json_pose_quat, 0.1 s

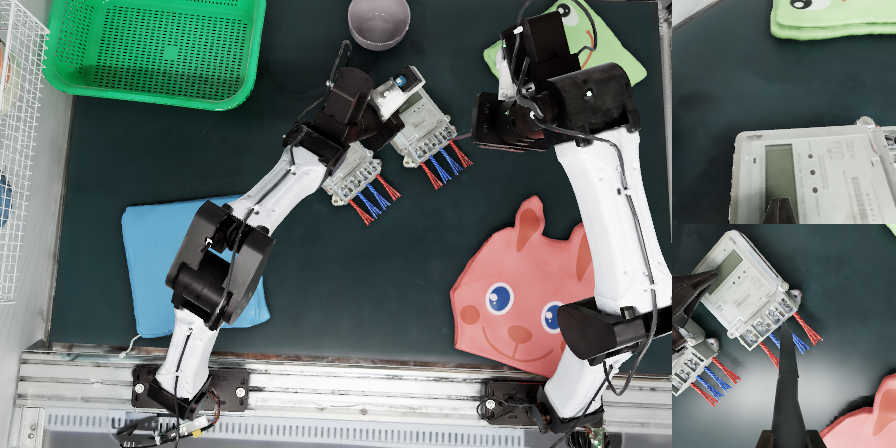R 421 -151 217, 18 12 -98, -4 -99 -13, 18. L 510 -40 64, 48 -67 -57, -82 -58 -1, 0. Camera 175 59 940, 13 1 -99, 4 -100 0
{"right": {"position": [0.421, -0.151, 0.217], "rotation": [0.062, -0.994, 0.023, -0.089], "gripper": 0.018}, "left": {"position": [0.510, -0.040, 0.064], "rotation": [0.208, 0.786, -0.410, 0.414], "gripper": 0.000}}

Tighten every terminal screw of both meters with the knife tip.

{"right": {"position": [0.425, -0.145, 0.232], "rotation": [0.023, -0.952, -0.279, -0.119], "gripper": 0.000}, "left": {"position": [0.506, -0.038, 0.054], "rotation": [0.207, 0.793, -0.411, 0.400]}}
